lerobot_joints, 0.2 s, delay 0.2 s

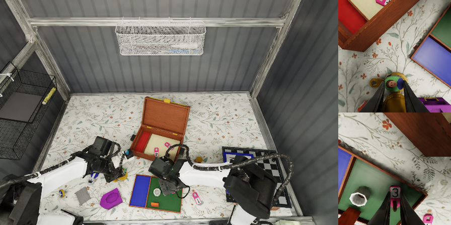R joints 58 95 50 -35 8 36, 173 -59 18, 20 8 -98, 37 -93 0, 21. L joints -20 79 36 -27 16 38, 237 164 34, 20 -38 -90, -88 -48 0, 39. Camera -122 -49 882, 63 -1 -77, -2 -100 0
{"right_j1.pos": 58.1, "right_j2.pos": 94.8, "right_j3.pos": 49.9, "right_j4.pos": -34.8, "right_j5.pos": 7.9, "right_j6.pos": 36.2, "right_grip.pos": 22, "left_j1.pos": -20.5, "left_j2.pos": 79.3, "left_j3.pos": 36.1, "left_j4.pos": -26.6, "left_j5.pos": 16.1, "left_j6.pos": 37.6, "left_grip.pos": 40}

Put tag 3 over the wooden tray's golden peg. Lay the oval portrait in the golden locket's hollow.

{"right_j1.pos": 58.1, "right_j2.pos": 94.8, "right_j3.pos": 49.9, "right_j4.pos": -34.7, "right_j5.pos": 7.9, "right_j6.pos": 36.2, "right_grip.pos": 0, "left_j1.pos": -20.1, "left_j2.pos": 79.3, "left_j3.pos": 34.5, "left_j4.pos": -26.1, "left_j5.pos": 16.5, "left_j6.pos": 38.4, "left_grip.pos": 0}
